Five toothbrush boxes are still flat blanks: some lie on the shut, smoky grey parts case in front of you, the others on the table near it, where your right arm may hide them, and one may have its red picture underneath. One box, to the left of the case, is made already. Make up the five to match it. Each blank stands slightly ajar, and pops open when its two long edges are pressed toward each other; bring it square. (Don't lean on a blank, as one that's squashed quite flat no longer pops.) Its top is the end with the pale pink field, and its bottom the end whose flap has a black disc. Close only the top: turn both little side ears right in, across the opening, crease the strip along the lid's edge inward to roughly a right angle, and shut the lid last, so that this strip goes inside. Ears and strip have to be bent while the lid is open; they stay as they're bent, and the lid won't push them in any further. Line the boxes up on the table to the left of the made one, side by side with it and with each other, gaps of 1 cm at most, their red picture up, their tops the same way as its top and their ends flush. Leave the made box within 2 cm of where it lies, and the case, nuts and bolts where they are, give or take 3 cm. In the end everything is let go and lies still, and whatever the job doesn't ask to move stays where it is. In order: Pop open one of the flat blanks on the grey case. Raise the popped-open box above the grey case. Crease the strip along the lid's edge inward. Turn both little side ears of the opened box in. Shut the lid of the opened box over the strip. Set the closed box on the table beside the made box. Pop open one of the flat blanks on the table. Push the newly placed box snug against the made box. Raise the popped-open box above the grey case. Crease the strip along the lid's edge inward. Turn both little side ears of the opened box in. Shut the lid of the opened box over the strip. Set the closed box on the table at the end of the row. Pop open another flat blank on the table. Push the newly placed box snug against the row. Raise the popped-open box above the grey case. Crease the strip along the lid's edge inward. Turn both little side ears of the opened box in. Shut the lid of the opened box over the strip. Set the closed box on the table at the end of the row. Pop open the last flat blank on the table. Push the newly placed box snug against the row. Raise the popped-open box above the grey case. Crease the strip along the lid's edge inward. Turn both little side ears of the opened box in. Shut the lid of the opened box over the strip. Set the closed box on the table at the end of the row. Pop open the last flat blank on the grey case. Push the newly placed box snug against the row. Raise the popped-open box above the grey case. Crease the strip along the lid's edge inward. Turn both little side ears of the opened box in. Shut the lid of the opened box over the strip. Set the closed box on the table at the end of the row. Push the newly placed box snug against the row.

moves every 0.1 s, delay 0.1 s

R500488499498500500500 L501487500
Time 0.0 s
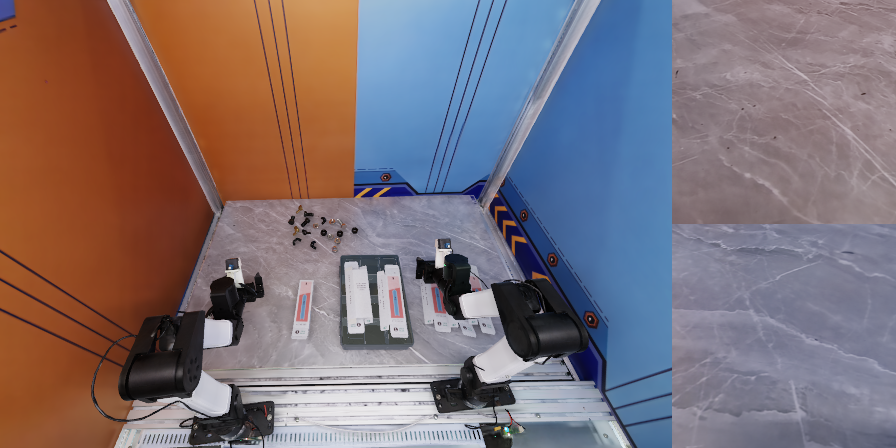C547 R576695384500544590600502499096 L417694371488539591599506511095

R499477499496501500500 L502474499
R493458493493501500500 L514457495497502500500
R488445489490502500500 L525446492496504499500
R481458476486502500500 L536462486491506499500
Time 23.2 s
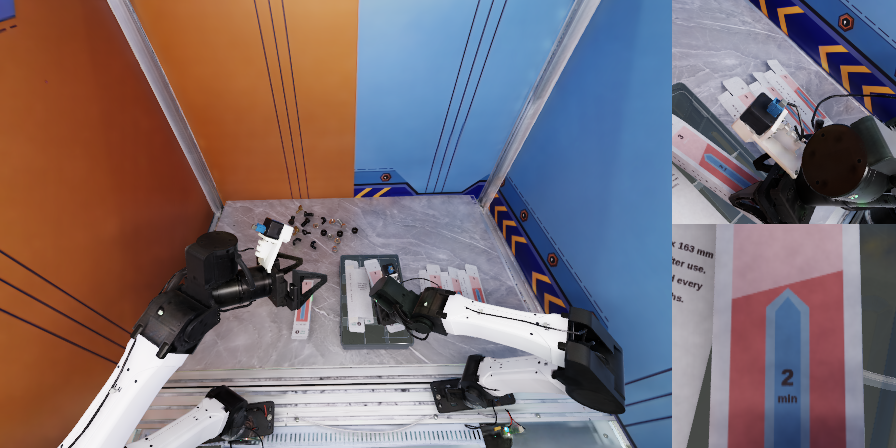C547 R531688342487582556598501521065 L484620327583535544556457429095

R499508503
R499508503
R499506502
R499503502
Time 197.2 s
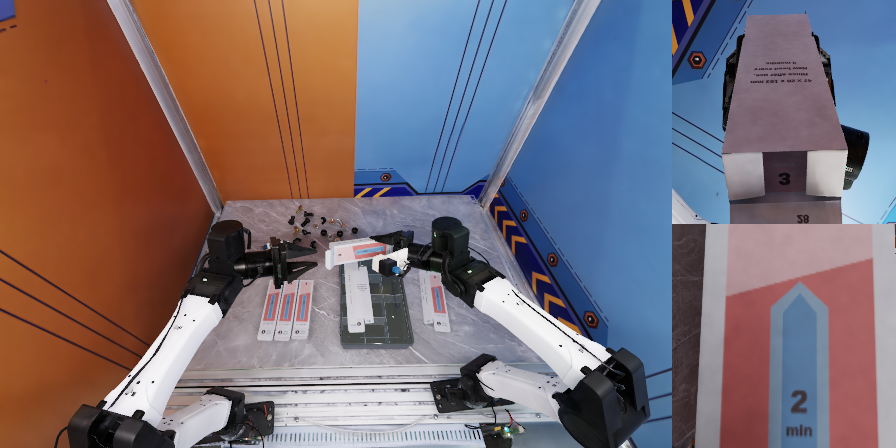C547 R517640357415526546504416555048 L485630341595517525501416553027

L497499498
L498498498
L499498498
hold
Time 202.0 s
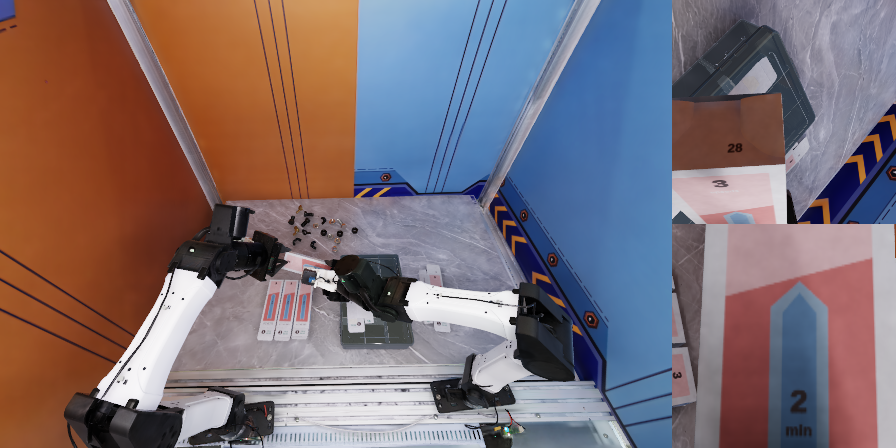C547 R487661355446548569531435569048 L464643353547571552531431566027

R491510507495519500490 L485518507500495518500
R492512503496516499490 L487518506499496516500
R497512504496514499490 L488517506499496514500
R500510505497513498490 L489516505499497512500
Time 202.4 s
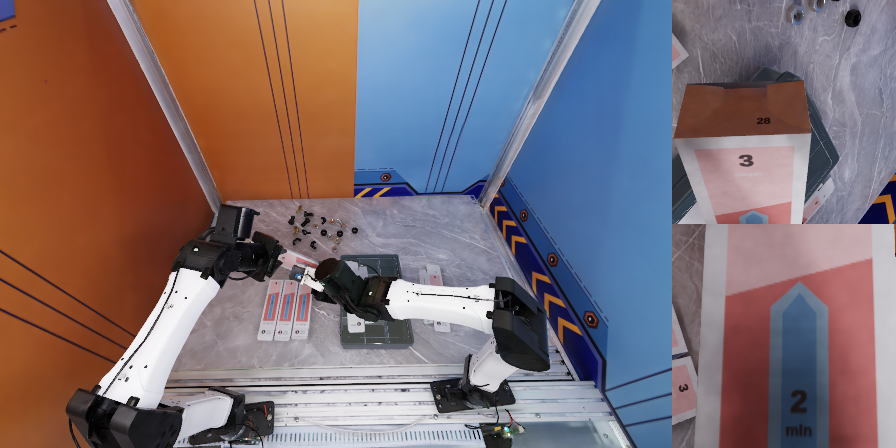C547 R481664356455551573540439568048 L461646354536575555538434565027

R500508504498512498490 L490515503499497511500
R499507504498511498490 L491515503499498510500
R499509502499510498490 L492516502499498510500
R499509503499509498490 L492517502498498510500
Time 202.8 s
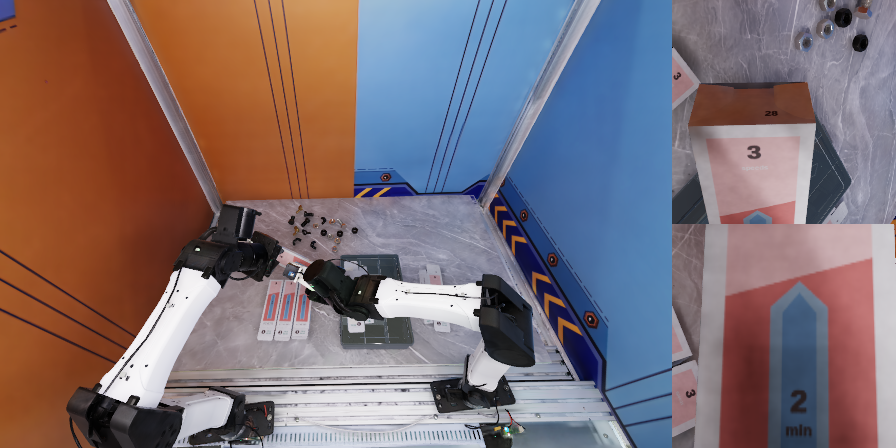C547 R479665356460554574545441567048 L459647355530576557541436565027

R501509503499508498490 L494517501498498509500
R503506503500507498490 L495515501498498507500
R505504503501506498490 L496515501497498506500
R505503503501506498490 L497514501497499505500
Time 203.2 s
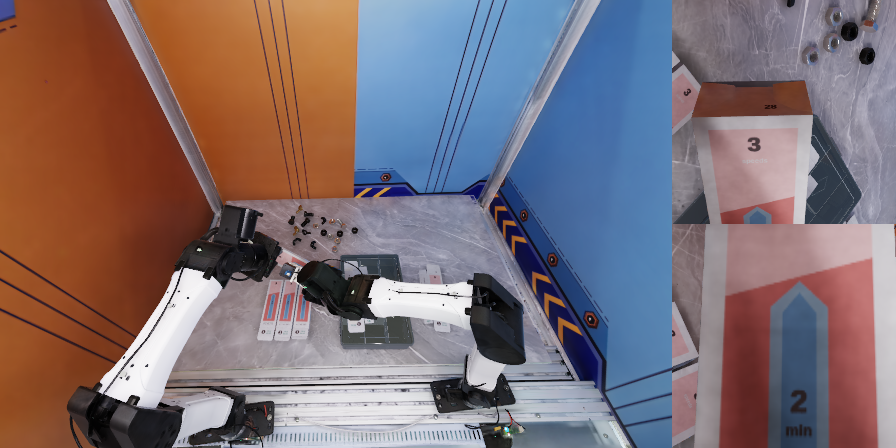C547 R478666356462555574547442567048 L457647355526577558543437564027

R505503502501505498490 L498514501497499504500
R504503502501505498490 L498514500497499504500
R504504502501504498490 L498513500497499503500
R503503502501503499490 L499509501498499502500
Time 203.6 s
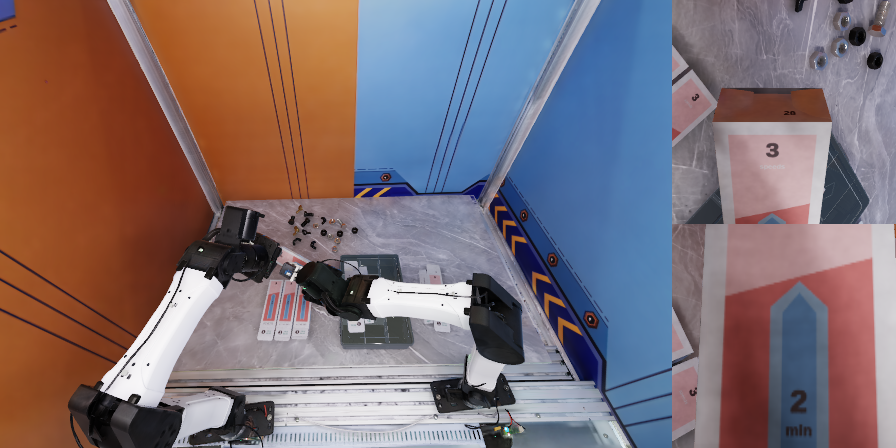C547 R478667357465555575548442565048 L457649355524578557545439565027

R502501502 L499504501
hold
hold
hold
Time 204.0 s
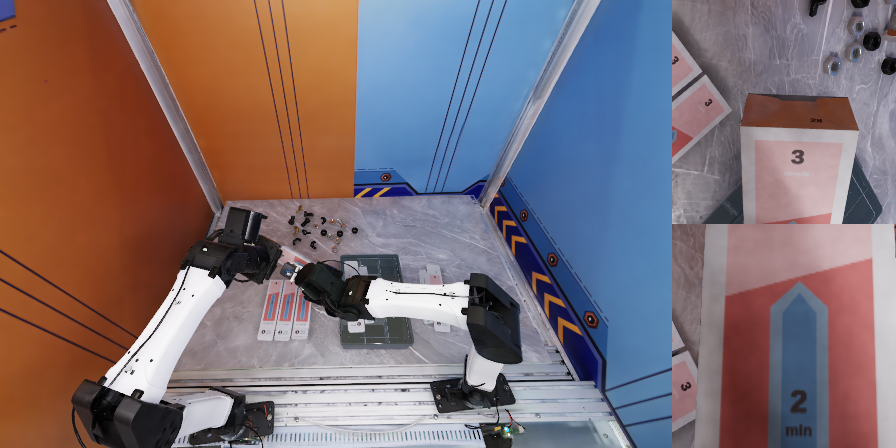C547 R479667357467555577549441564048 L457651355522580556545441567027

hold
hold
L501499500501500500540
L501499500500500500540
L500499500500500500524
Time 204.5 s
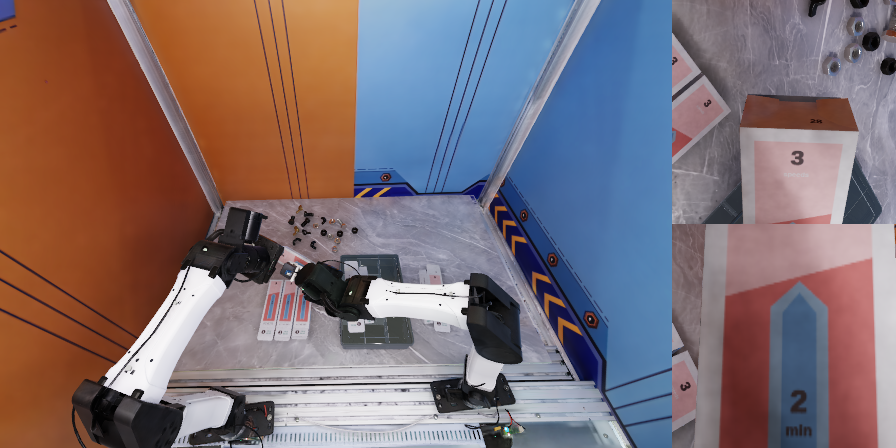C547 R479667357467555577549441564048 L457651355522580556545440566055

hold
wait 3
L501503505
L502508509501501501500
L503512513
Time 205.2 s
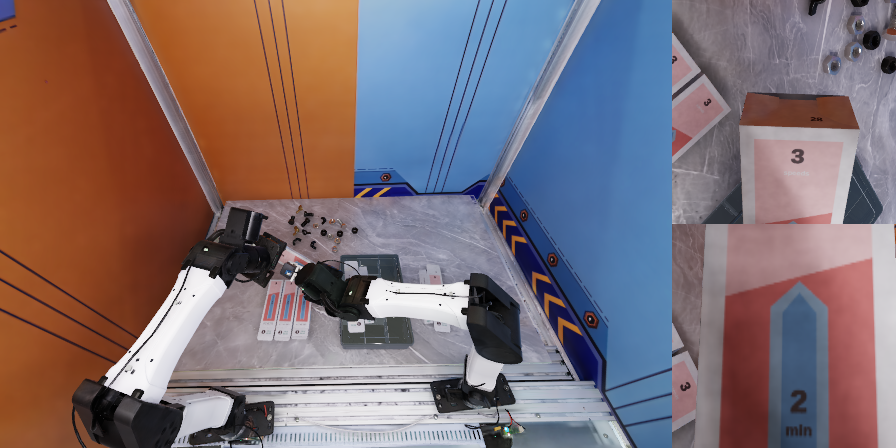C547 R479667357467555577549441564048 L457651356522580556546440566067

L504516516501502502500
L504517516501502502500
L504517516502502502500
L502512512
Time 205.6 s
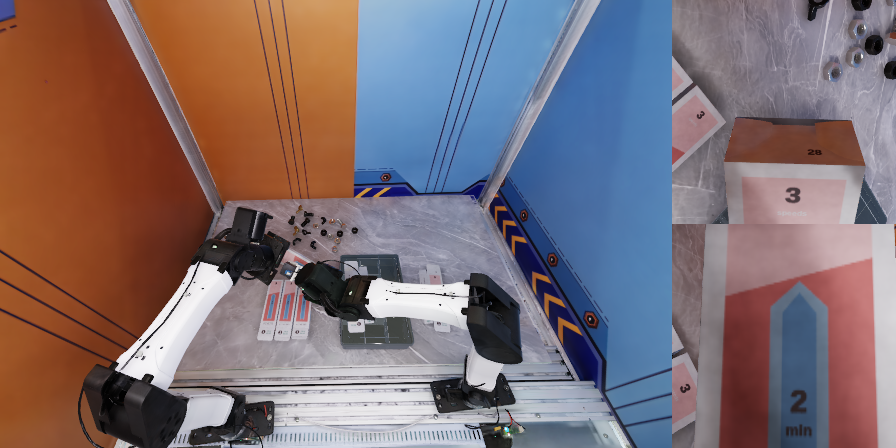C547 R479667357467555577550441563048 L458656360522580556546441566067

L502510511
L502509511
L503511511
L502511508
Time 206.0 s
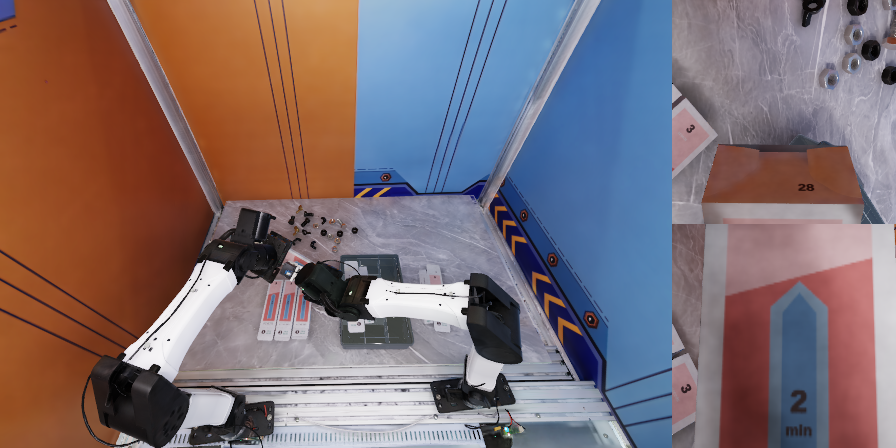C547 R479667357467555577550441564048 L459658362522579557547440565067

L501510507
L501509506
L502510506
L502512507
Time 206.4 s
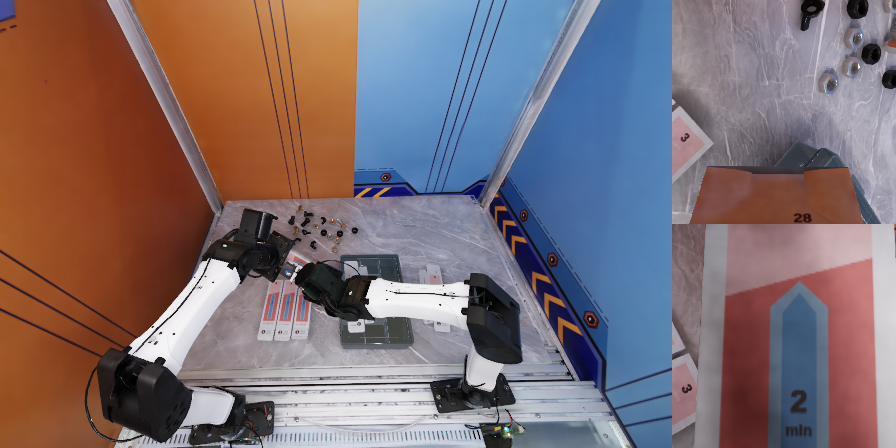C547 R479667357467555577550441564048 L459660364522579558547440564067

L502511506
L501509504
L501506502
L501505501
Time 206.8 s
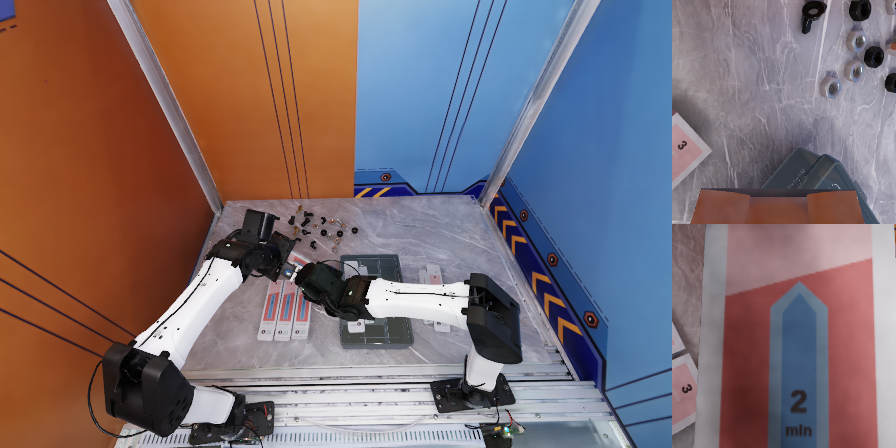C547 R479667357467555577550441564048 L460662366522579557547440565067

L500504501
L500505501
L501505500
L500504500
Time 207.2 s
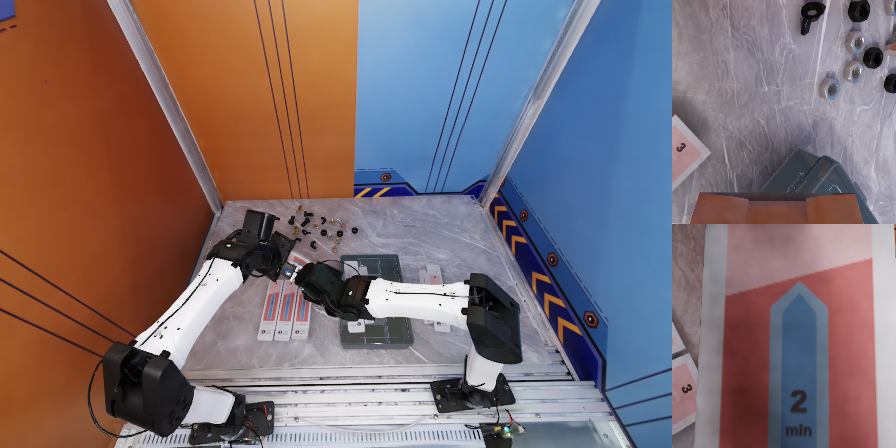C547 R479667357467555577550441564048 L460662366522579558547440564067

hold
hold
hold
L500500500500501501469
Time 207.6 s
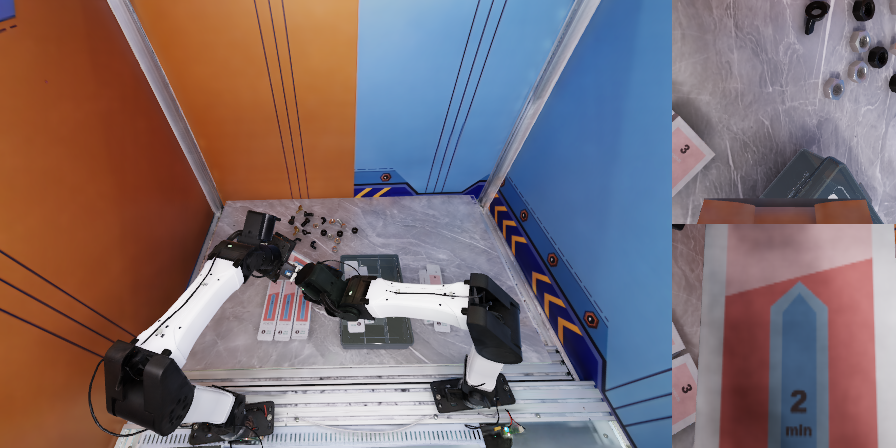C547 R479667357467555577549441564048 L460663366522579557548440564067

L500500500500501501469
L500500500500500500482
L500500500500500500489
L500500500500500500489
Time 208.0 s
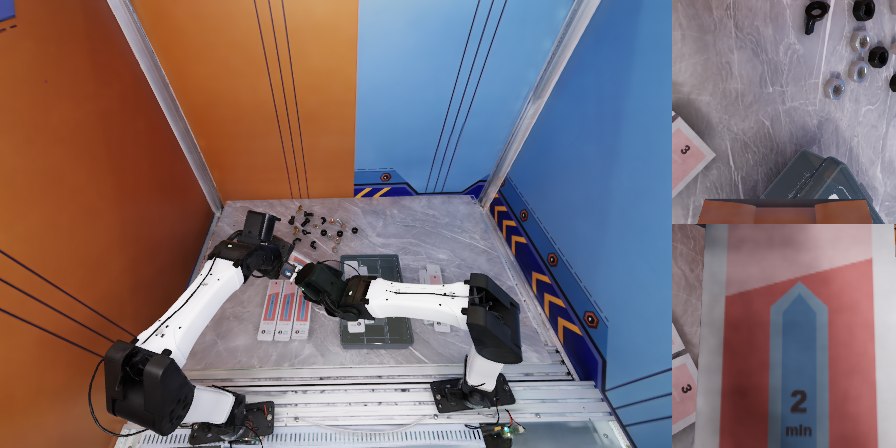C547 R479667357467555577550441564048 L460663366522579557548440564048

L500500500500500500489
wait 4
R501501500500500499540
R501501500500500499540
R501500499500500500534
R501501500500500500509
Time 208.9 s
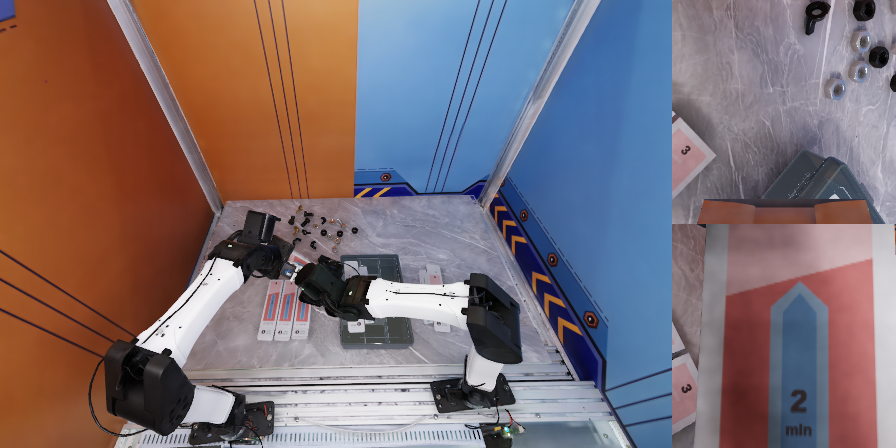C547 R479667357467555577549441564088 L460663366522579557549440564048

R500500500
hold
R499498500
R499498500
R499498500
R499498500
R502490491
R504483483
R512475473499501501500
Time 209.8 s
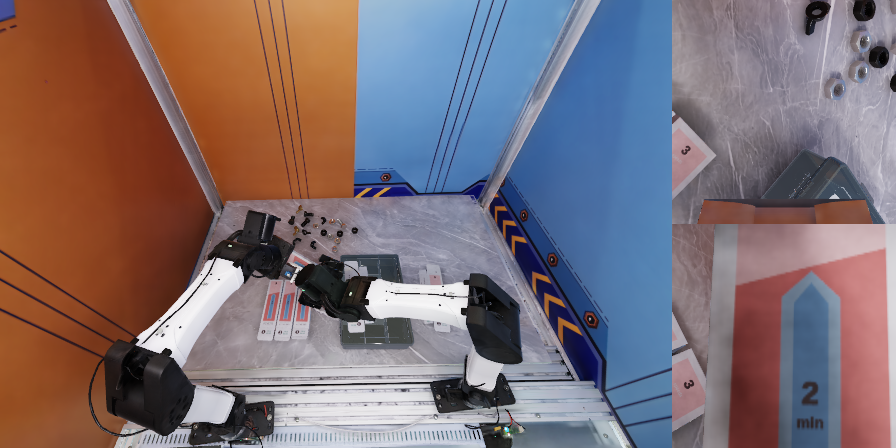C547 R479668356467556576548441564094 L460663366522579557549440564048

R520467469499504503500
R523466475499506504500
R534474482498511505500 L497503501498504502490
R543483487496515505500 L493506503496507503490
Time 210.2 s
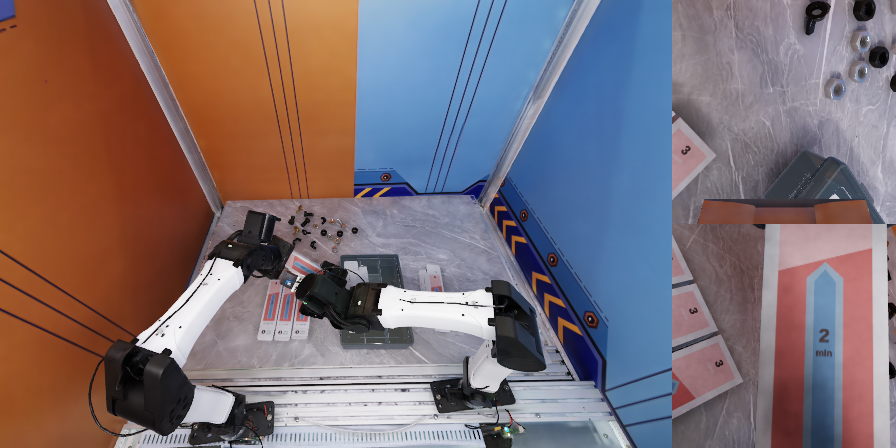C547 R481661346464556575549443566094 L460663366522579557549440564048

R546489489495516505500 L491508503495509504490
R552498493494518505500 L488508504494512505490
R554506498493519505500 L486506504493515506490
R552510502493518504500 L487505504493516506490
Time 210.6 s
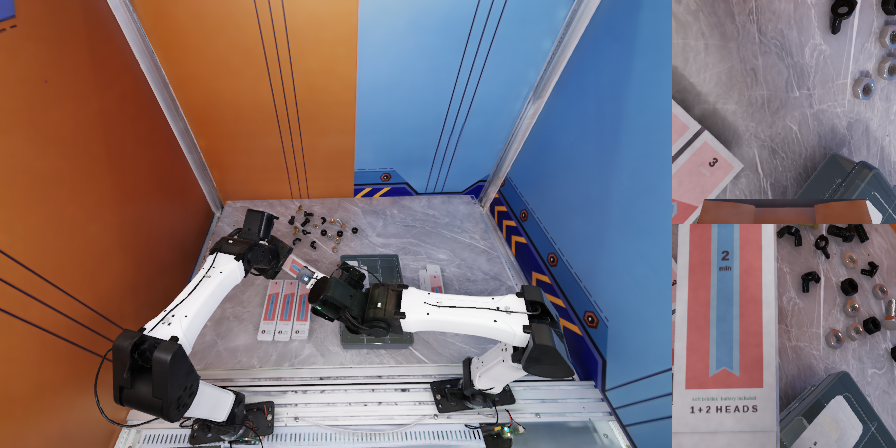C547 R492656342470557576560449562094 L457668367522583551556447563048

R552512504493519505500 L486507503492517506490
R553511507493520506500 L486510501492519506490
R550510507493519506500 L487509500492518506490
R550510506493518507500 L486509500492518506490
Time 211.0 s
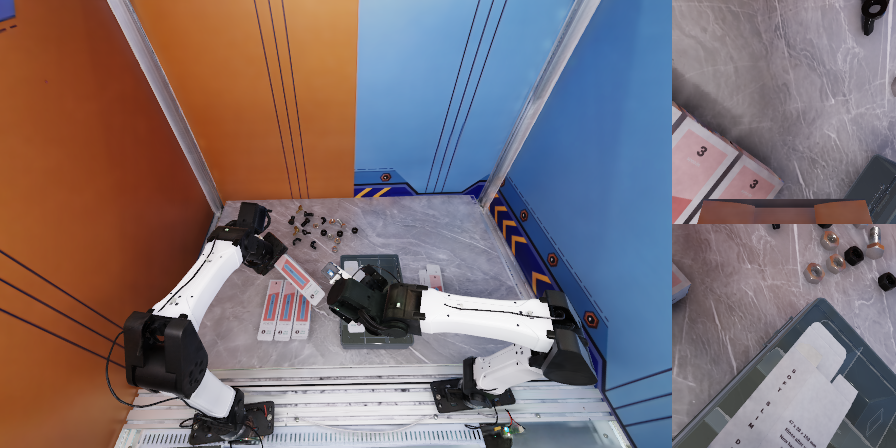C547 R506660343479561576572457555094 L452671370522588542568455558048

R550511505493518507500 L486509500491519506490
R547513503492516507500 L486508500491517506490
R547513502492517507500 L485510500491517506490
R547514502491517507500 L485511498490518506490
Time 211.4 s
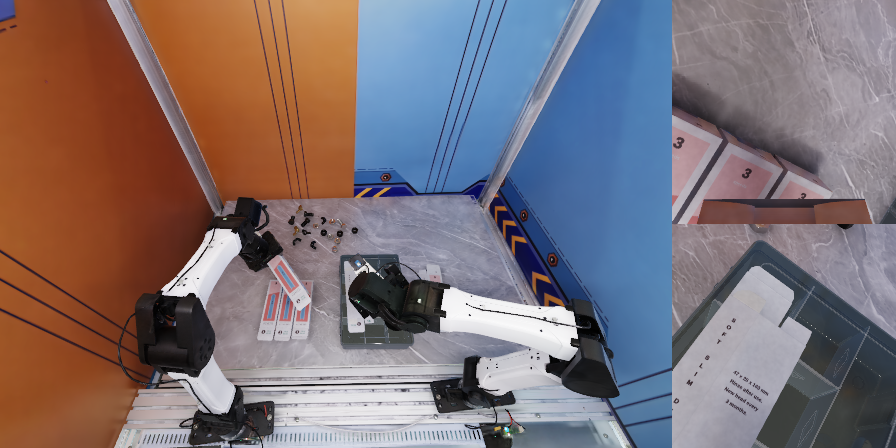C547 R520662345486564575583466544094 L447675372521592532580465549048

R545514501491516506500 L485509498491517506490
R546515501491516506500 L484510498490517506490
R546516500491515507500 L483510498490517506490
R544516499491514506500 L484510498490516506490
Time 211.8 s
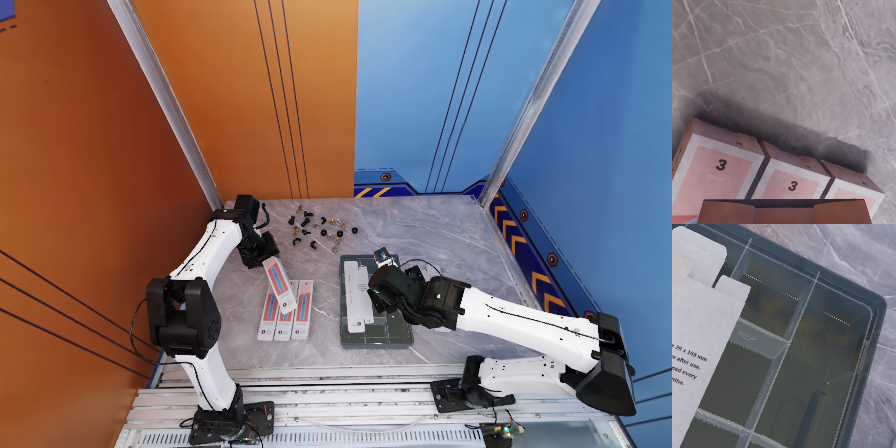C547 R533665347493568573592476531094 L443679374519596522589474538048

R544516499491514506500 L482511497490516507490
R542518498490514506500 L481511496489517507490
R541520498490514506500 L481510497490516507490
R540524496490513506500 L479511497489516507490
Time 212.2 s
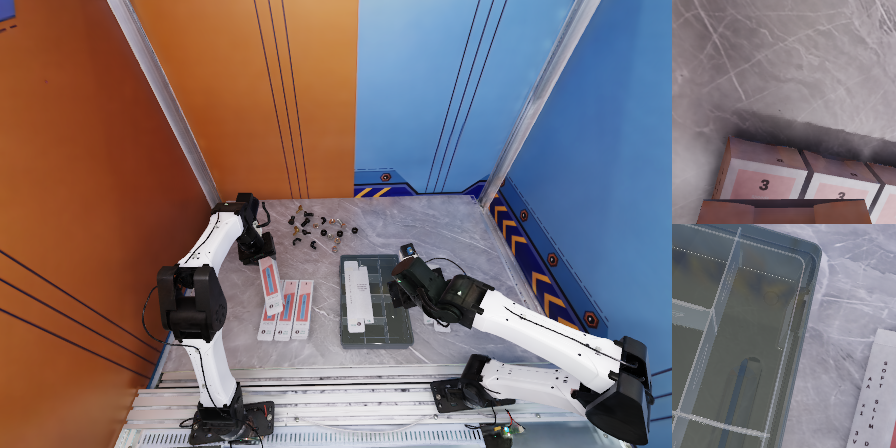C547 R547669348499573569597485517094 L439683376515598512595482525048

R538527496491512506500 L479512496488516508490
R534528495491511506500 L480511496489515507490
R528530496493509506500 L479516496488516508490
R524532498494507506500 L478521495487516508490
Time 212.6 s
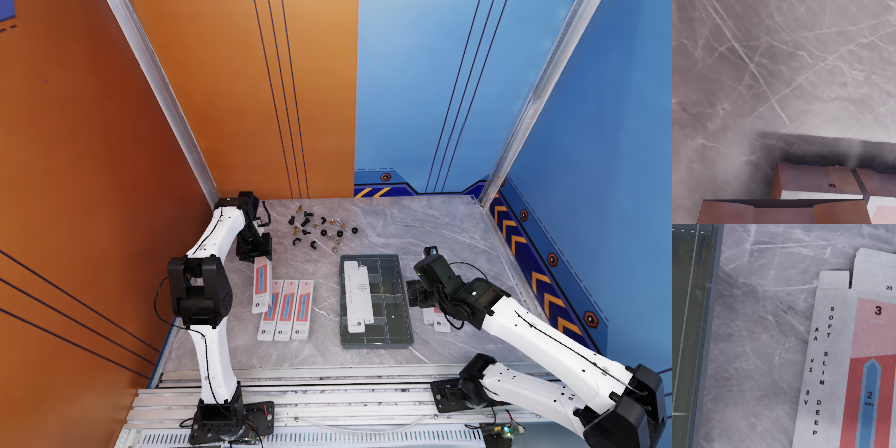C547 R561677347505578562600492502094 L434687379509599504599491511048

R518527498496505505500 L481519495489514507490
R515528499497504505500 L486523495491510505490
R511527500498503504500 L491522494493506503490
R510528499498502504500 L494521496495504501490
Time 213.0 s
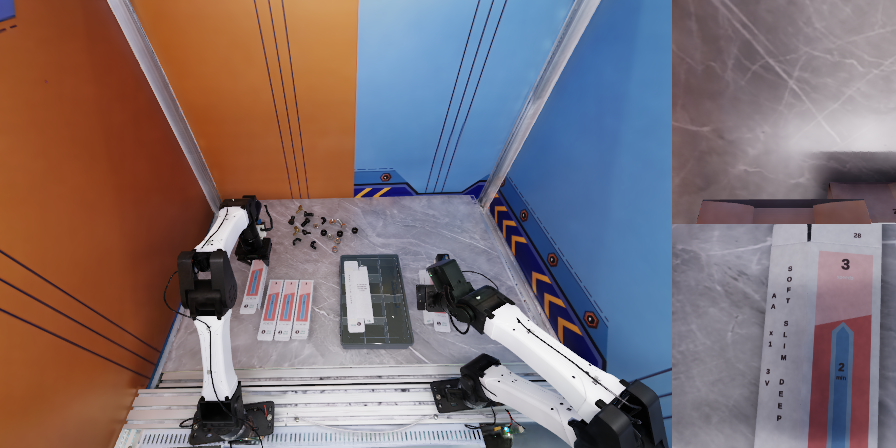C547 R568686346507582557600496493094 L430694380502600497600498498048

R509524500499502503500 L496525497495502501490
R506518501500501503500 L498526496495501500490
R505513502 L499525496496500500490
R504510502501500502500 L500521496496500500490
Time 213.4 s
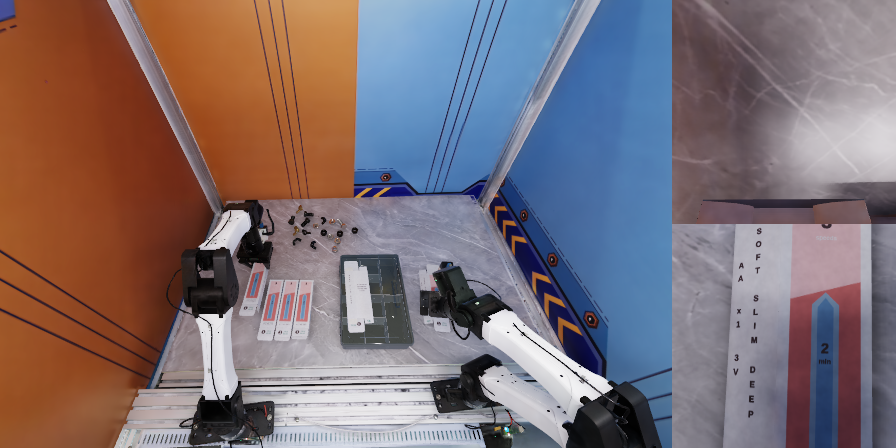C547 R572695345507584555599499490094 L429700381501600495600499496048

R502506501 L501517497497500500490
R500503500 L502515497497500500490
L502515495496499499490
L501513493496499499490
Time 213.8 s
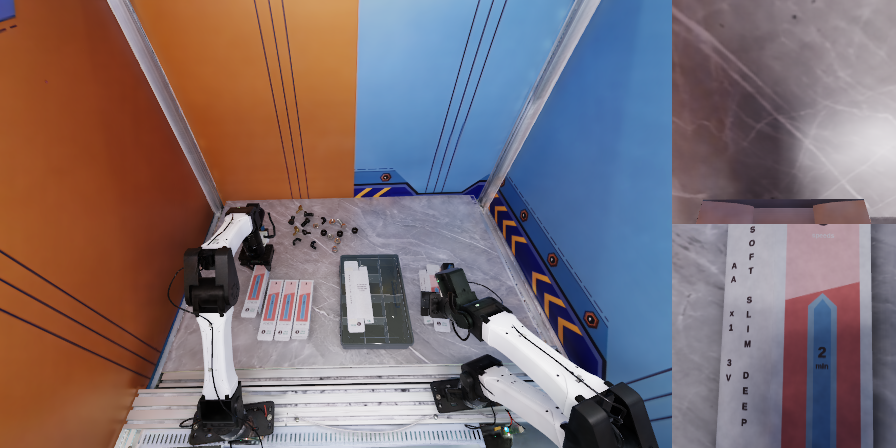C547 R572696346506583555599500489094 L429703382501600496600499496048

R501502499 L502513493495499499490
R501502498 L504513492495499499490
R501502498 L504511493496499499490
R501501499 L504509492496499499490
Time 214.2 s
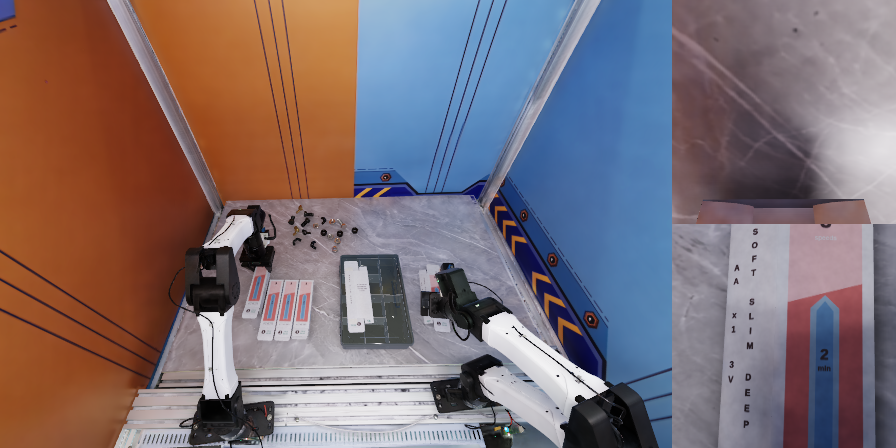C547 R572697346505583556599500490094 L429706382501600496600499496048

R501501499 L503507492495499499490
L502505492495499499490
L502505493496499499490
L502504493496499499490
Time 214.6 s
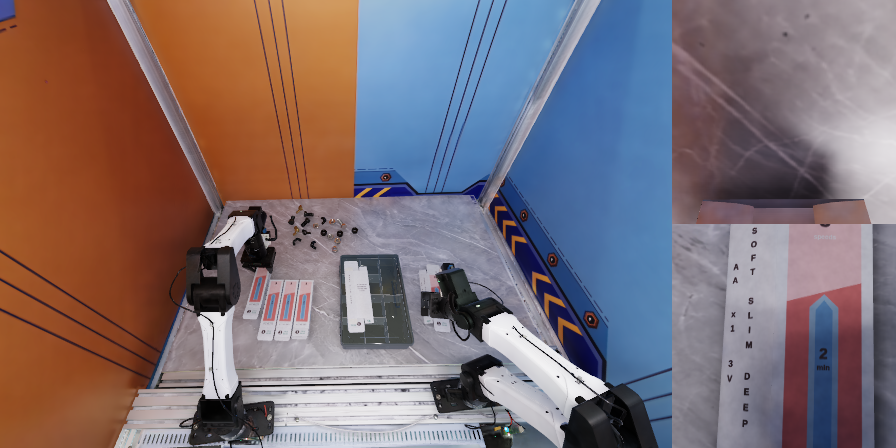C547 R572697346505583556600500490094 L429707382501600496600499495048

L501503493496499499490
L501503493496499499490
L501501495497499500490
L501500497
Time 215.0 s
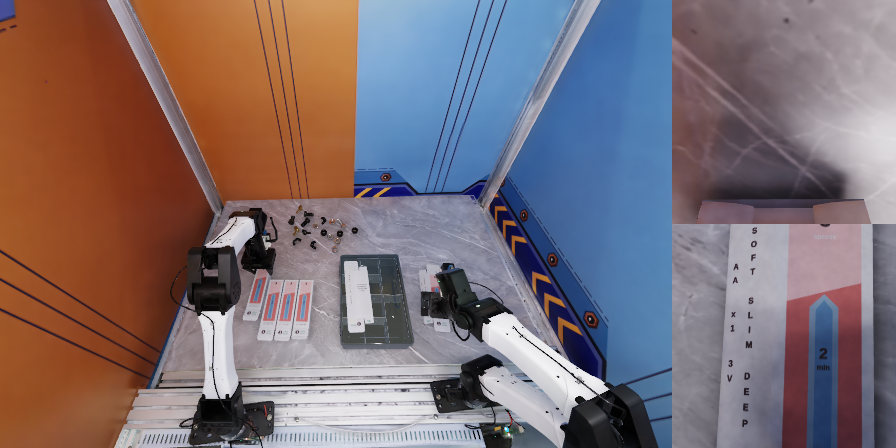C547 R572697346505583556600500490094 L429708380500600493600499496048

L501498500
L500498501
L500498502
L500498502
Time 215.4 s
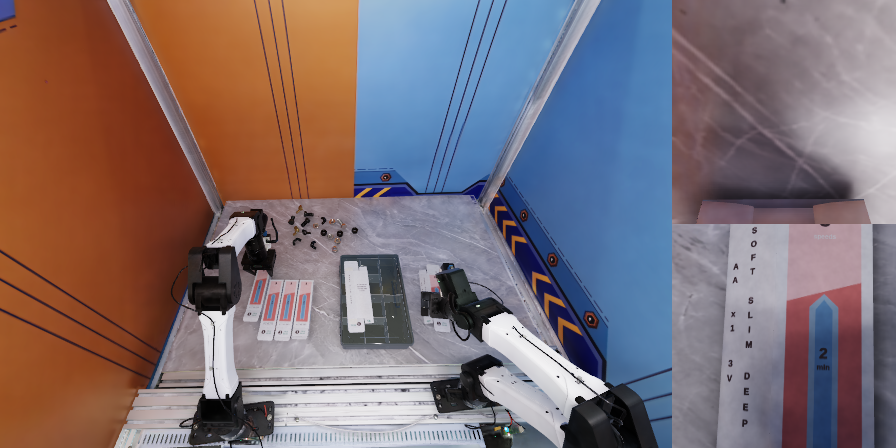C547 R572697346505583556600500490094 L430708379500600491600499496048

L500498502
L500498502
L500498502
L500498502
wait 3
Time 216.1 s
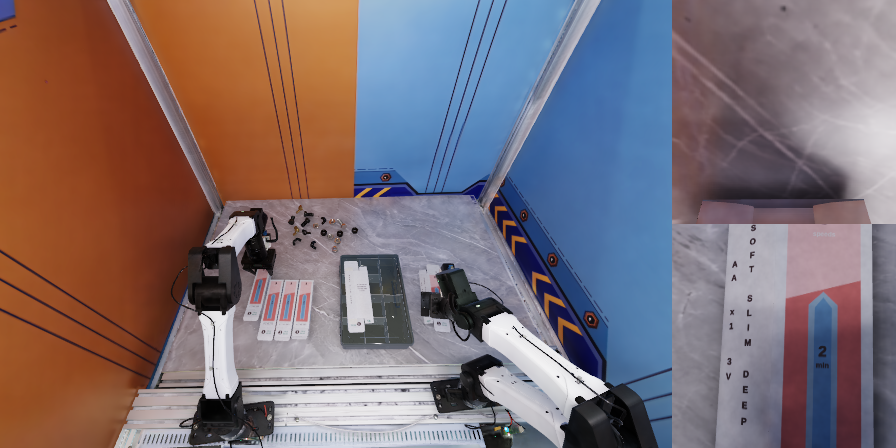C547 R572697346505583555600500490094 L430708380500600492600499496048

hold
R501508504 L500501500500500499519
R501515509499501500500 L500503500500500500519
R500521513 L500502508500500500515
R498519518502501501500 L500502515
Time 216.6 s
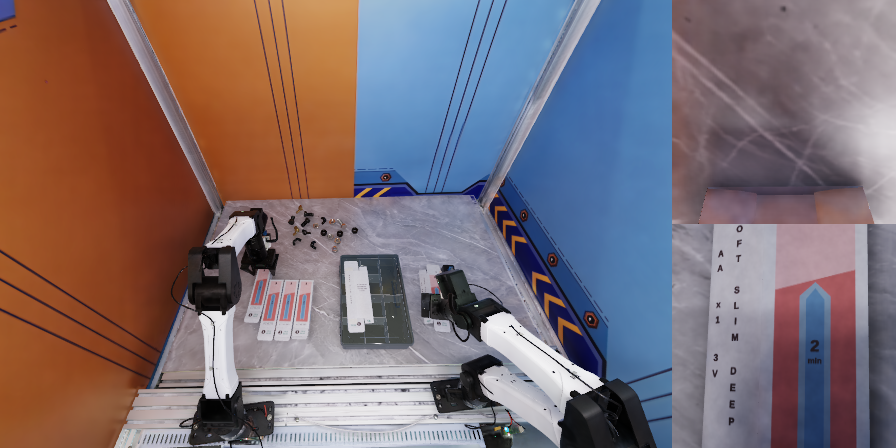C547 R573700346507585553599499489094 L430708380500600492600499497065

R497514518505501502500 L501502522
R496507518507500502500 L501504519
R496501516507500502500 L501505509497500500500
R496501513506500502500 L500505504496500500500
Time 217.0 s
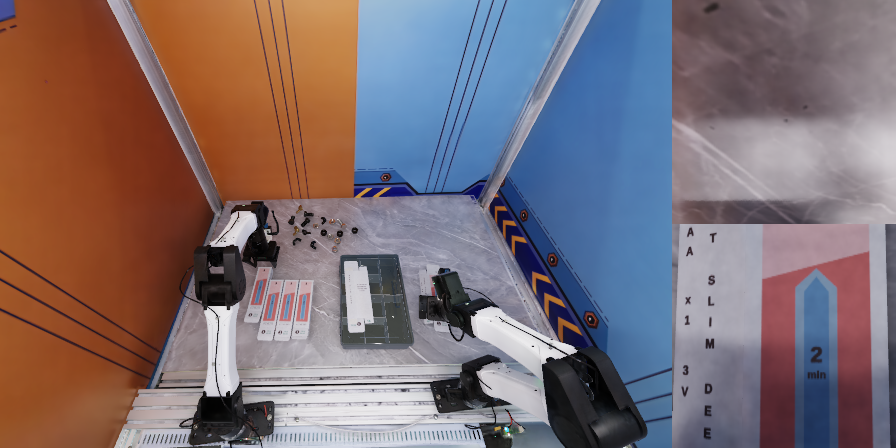C547 R574708348508586551599498488094 L430707389500600496600499496065

R497501510505500501500 L500504503496500500500
R497503507504500501500 L500503506
R498503506503500501500 L500504505
R498500507503500501500 L500505500497500500500
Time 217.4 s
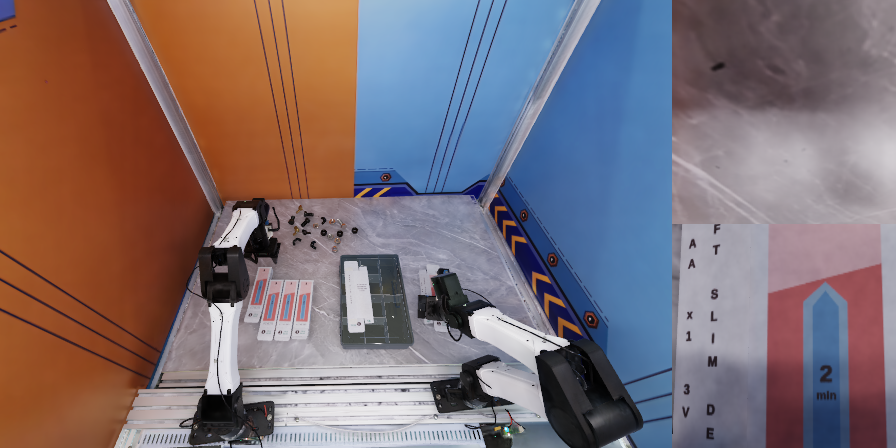C547 R573709349507585553599499487094 L430707392500600495600499496065

R498501507503500501500 L500506497497500500500
R498503506503500501500 L500506495497500500500
R498506505 L500506496
R498504505 L500506497
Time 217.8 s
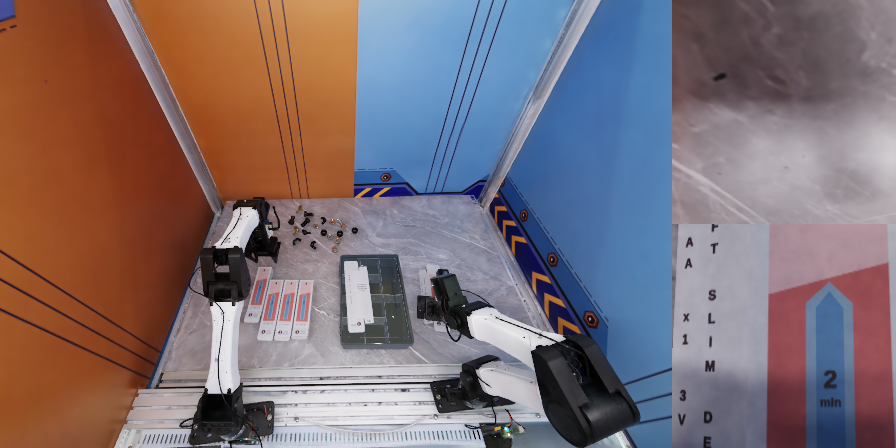C547 R573711349507584553599500487094 L430707392500600494600499496065

R499503503 L500506497
R500503501 L500506497
R500503499 L500505497
R500503499 L500504498
